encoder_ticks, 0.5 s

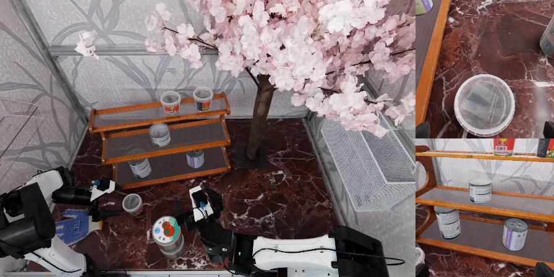R joints 77 70 31 32 53 5, 204 -11 237, 91 41 -7, 41 -91 1, 92. L joints 24 97 55 -68 54 115, 252 266 96, 13 -83 -55, -99 -16 0, 93. Camera -112 -58 887, 63 0 -77, -1 -100 0
2929,2844,2396,2413,2646,2104,92,2323,3155,2670,1279,2664,3352,93

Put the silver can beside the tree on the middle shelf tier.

2730,2830,2368,2398,2426,2107,93,2323,3155,2670,1279,2664,3352,93
